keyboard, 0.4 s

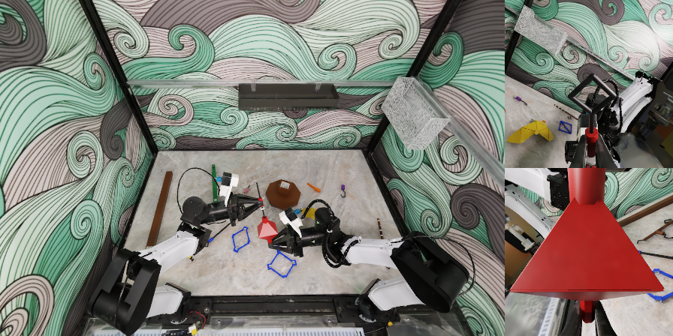R 67 721 299, -98 13 -14, -6 48 87, 12. L 22 589 370, 98 -17 13, 4 -49 -87, 10. Camera 876, 0 76 65, 100 -1 0

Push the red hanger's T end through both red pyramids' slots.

R> x12 L> d3 f12 s7 x10
